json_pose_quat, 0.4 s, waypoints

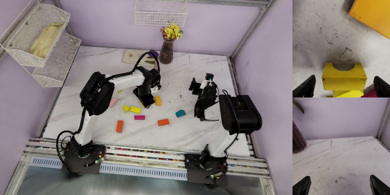R 427 -292 109, 98 -9 -18, -9 -100 -1, 91. L 301 35 31, -2 0 -100, -77 -64 1, 82. Camera -129 -6 832, 50 3 -87, 9 -100 2
{"right": {"position": [0.427, -0.292, 0.109], "rotation": [0.025, 0.767, -0.038, 0.640], "gripper": 0.091}, "left": {"position": [0.301, 0.035, 0.031], "rotation": [0.002, 0.905, -0.426, -0.008], "gripper": 0.082}}

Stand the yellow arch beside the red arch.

{"left": {"position": [0.303, 0.035, 0.023], "rotation": [0.000, 0.903, -0.430, -0.003], "gripper": 0.083}}
